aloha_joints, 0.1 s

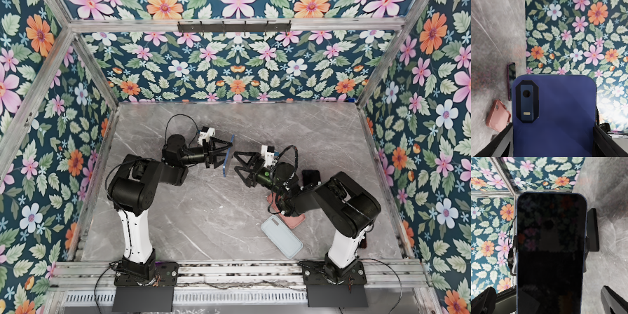R joints 35 104 33 71 -22 90, 334 4 167, 55 84 -2, -2 -2 -100, 95. L joints -16 117 52 65 65 -91, 384 36 162, 15 -99 -2, 3 -1 100, 72. Camera -121 10 970, 51 0 -86, -1 -100 -1
[-0.274, 2.045, 0.906, 1.137, 1.134, -1.588, 0.75, 0.617, 1.819, 0.573, 1.236, -0.380, 1.563, 0.99]

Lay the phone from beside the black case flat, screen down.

[-0.208, 1.865, 0.764, 0.936, 1.045, -1.389, 0.57, 0.533, 1.638, 0.536, 0.945, -0.514, 1.383, 0.99]
